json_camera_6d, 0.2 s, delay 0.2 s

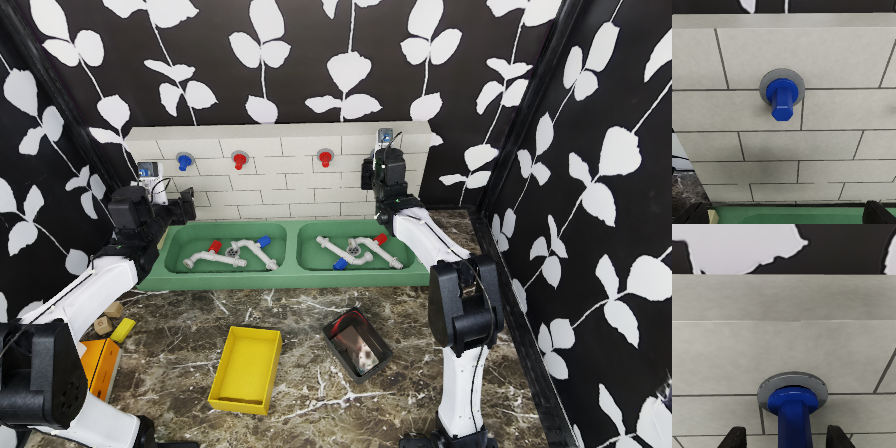R 108 -158 935, -2 -58 82, 100 -2 2, 45. L -381 -72 864, -3 -57 82, 100 -3 2, 81. Camera 889, 0 -67 -74
{"right": {"position": [0.108, -0.158, 0.935], "rotation": [-0.003, -0.816, -0.578, 1.000, -0.016, 0.018], "gripper": 0.045}, "left": {"position": [-0.381, -0.072, 0.864], "rotation": [-0.009, -0.820, -0.573, 0.999, -0.026, 0.023], "gripper": 0.081}}

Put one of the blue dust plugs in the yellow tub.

{"right": {"position": [0.109, -0.164, 0.946], "rotation": [-0.009, -0.823, -0.567, 0.999, -0.030, 0.027], "gripper": 0.044}, "left": {"position": [-0.381, -0.072, 0.864], "rotation": [-0.007, -0.819, -0.573, 0.999, -0.026, 0.024], "gripper": 0.080}}
